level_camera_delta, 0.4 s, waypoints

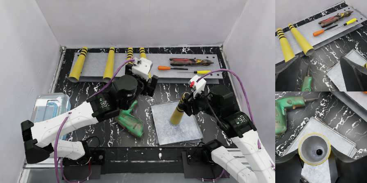R 197 702 367, -61 48 64, 73 1 69, 37. L 32 586 422, 49 16 86, 87 3 -50, 72. Camera 940, -1 86 51, 100 1 0

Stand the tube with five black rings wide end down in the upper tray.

R503511501498501500463 L500500500499500501501
